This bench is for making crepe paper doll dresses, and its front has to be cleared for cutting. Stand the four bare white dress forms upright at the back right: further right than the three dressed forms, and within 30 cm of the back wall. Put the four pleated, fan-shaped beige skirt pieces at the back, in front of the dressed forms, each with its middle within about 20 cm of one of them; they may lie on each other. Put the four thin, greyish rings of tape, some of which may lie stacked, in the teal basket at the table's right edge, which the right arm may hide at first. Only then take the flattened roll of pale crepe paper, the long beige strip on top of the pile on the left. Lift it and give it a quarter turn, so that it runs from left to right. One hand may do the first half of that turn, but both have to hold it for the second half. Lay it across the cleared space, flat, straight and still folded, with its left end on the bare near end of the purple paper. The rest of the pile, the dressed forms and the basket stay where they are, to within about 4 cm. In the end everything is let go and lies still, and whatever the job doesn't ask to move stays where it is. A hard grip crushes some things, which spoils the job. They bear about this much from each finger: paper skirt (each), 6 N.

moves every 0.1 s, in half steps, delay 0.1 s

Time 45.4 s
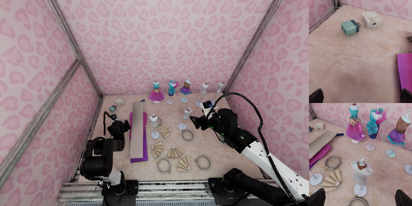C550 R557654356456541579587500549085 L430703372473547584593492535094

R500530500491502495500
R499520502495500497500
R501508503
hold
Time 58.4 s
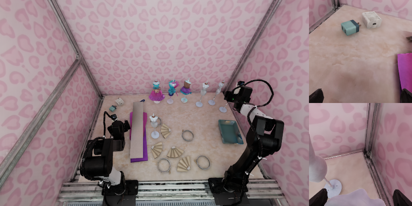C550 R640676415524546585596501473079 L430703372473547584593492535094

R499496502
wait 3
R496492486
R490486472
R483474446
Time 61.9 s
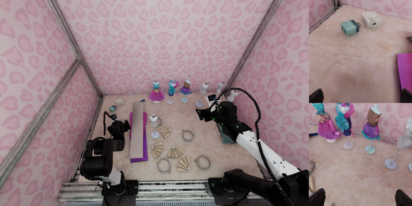C550 R568660371467545583593499537085 L430703372473547584593492535094

R440506459496484503500
R442504460496484503500
R439502461498484504500
R422498454498480504500
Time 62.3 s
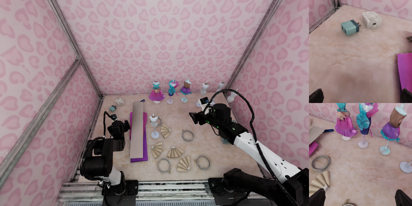C550 R557661366459546579588499547085 L430703372473547584593492535094

R438496463500484504500
R441494466500484504500
R437492469500484504500
R422490463500480504500
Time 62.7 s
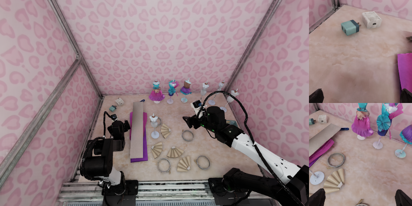C550 R546661360450546573582499557085 L430703372473547584593492535094

R436488471500484504500
R438488472500484504500
R434486471500484504500
R419486464500480504500
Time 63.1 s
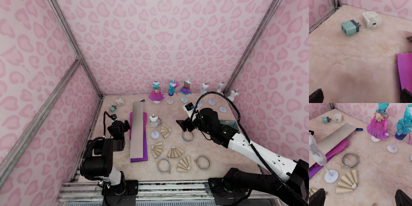C550 R534660355442546567575499566085 L430703372473547584593492535094

R436488471500484504500
R443488474500486504500
R449486477502488505500
R444484477502486505500
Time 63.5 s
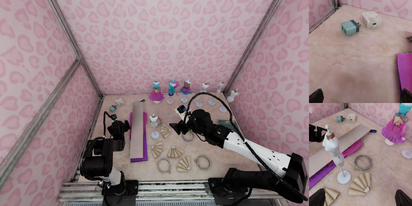C550 R524660350436547561569499573085 L430703372473547584593492535094

R450486478501488507500
R459484483501490507500
R467484485501492507500
R471482487501492507500
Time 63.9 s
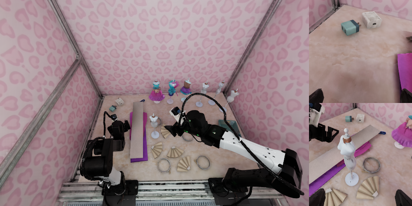C550 R518660348433548557564499577085 L430703372473547584593492535094

R473484488501492507500
R474486489501494507500
R474488486501494507500
R474486486501492507500
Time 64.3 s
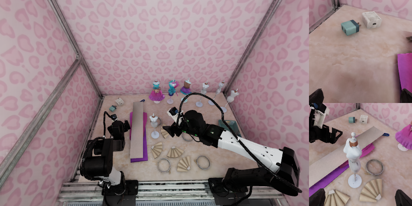C550 R515660347432548555562499578085 L430703372473547584593492535094

R477484488501494507500
R483484493501496507500
R488486493501496507500
R490488493501498507500
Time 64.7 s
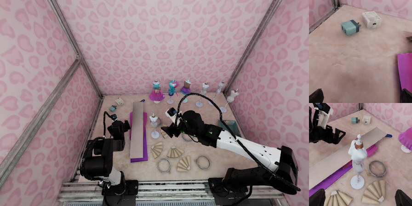C550 R513659346431548554561499579085 L430703372473547584593492535094

R492488494501498507500
R492488494501498507500
R494490494502498505500
R496492495
